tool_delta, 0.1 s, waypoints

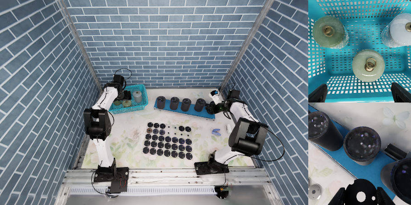R 397 734 544, -32 77 55, 91 9 40, 43. L -246 719 621, -8 89 44, 99 1 16, 90. Camera 883, -1 78 63, 100 1 0

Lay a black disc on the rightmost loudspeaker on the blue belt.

R535541484492513495490 L503510507500492500500
